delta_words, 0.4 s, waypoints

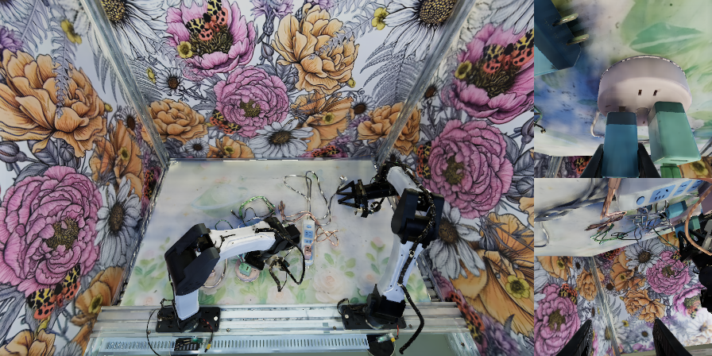R 292 715 509, -93 37 4, -15 -27 -95, 52. L -53 810 311, -39 91 16, -33 3 -94, 26. Camera 887, 1 76 64, 100 -1 0

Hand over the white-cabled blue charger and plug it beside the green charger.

R left 1 up 1 near 4 tipnear 2 open 1 L right 4 down 17 near 4 tipnear 2 tipright 1 close 4
